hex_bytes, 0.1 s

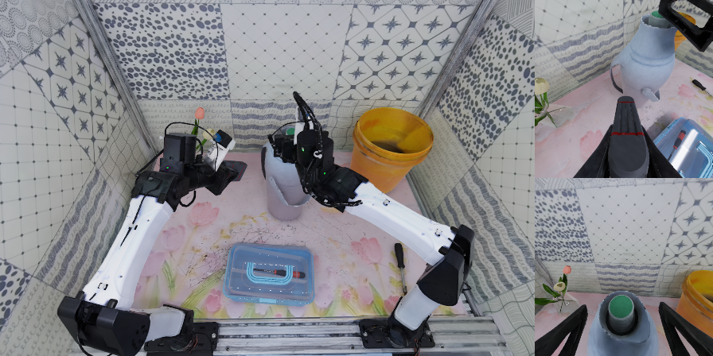R 81 482 557, -11 14 98, 99 0 11, 86. L -99 554 476, 53 57 63, 76 0 -65, 26. Camera 885, 0 77 63, 100 0 0

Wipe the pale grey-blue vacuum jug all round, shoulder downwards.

7A87FC8128357CA7FB003800800800800800800DB7
